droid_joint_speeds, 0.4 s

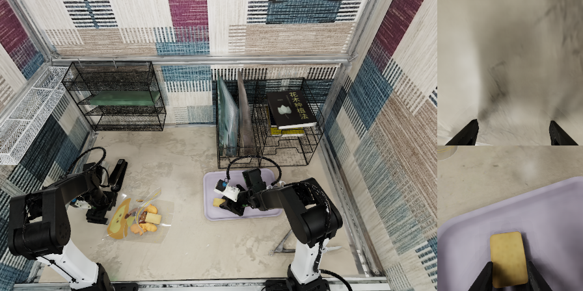R joints 21 104 42 7 -36 -39, 311 -80 21, 21 71 -67, 95 -31 -3, 33. L joints 12 99 55 -45 -2 -70, 275 368 21, 0 3 -100, 99 -13 -1, 70. Camera -123 -68 909, 63 0 -77, -2 -100 -2

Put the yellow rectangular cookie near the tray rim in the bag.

[0.36, -0.21, 0.11, -0.10, 0.10, 0.27, 1.00, 0.00, 0.00, 0.00, 0.00, 0.00, 0.00, 0.24]
